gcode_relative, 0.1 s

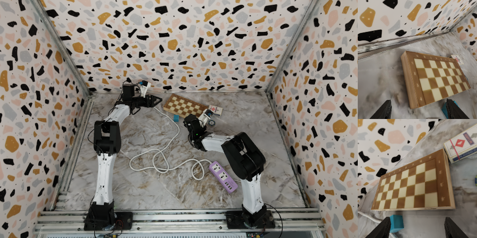R 484 -89 77, 88 -3 -47, -34 -74 -58, 66. L 627 122 77, 44 -82 -37, -57 -58 58, 67. Camera -122 -4 964, 57 0 -82, -1 -100 -1

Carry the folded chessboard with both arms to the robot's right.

T1 G91 G1 X6.2 Y-6.4 Z-2.1 A0.0 B2.5 C1.9 S66.1
T2 G91 G1 X-0.3 Y-7.9 Z-1.6 A2.0 B0.7 C1.7 S66.4
